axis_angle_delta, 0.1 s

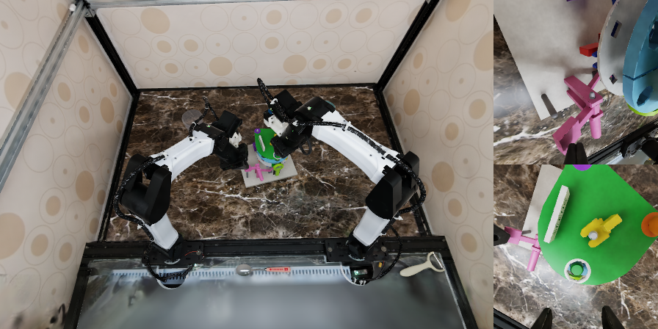R 293 -66 196, 21 15 -97, 59 -81 0, 43. L 278 56 110, 1 -49 -87, 5 -87 49, 0. Camera -150 43 923, 47 1 -88, -2 -100 -2

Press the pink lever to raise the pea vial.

right position: 0.0 0.0 0.0; gripper: 4.4
left position: 0.1 0.0 -0.7; rotation: -0.65 -0.76 -0.04 0.2
